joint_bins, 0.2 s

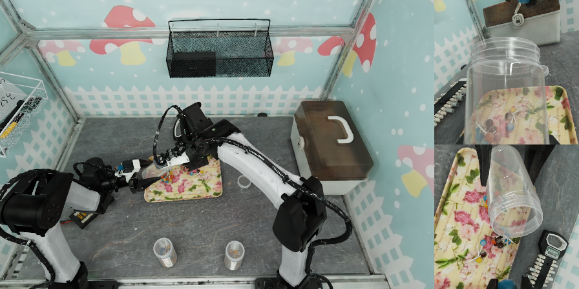R joints 41 104 101 -54 -9 -77, 336 15 229, 32 47 -82, 78 37 51, 13. L joints -6 107 32 69 66 21, 348 118 139, 32 -94 -5, -92 -30 -26, 54. Camera -123 -80 864, 63 -2 -78, -2 -100 1

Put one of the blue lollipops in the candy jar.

129 130 130 131 127 129 15 128 128 128 128 128 128 37
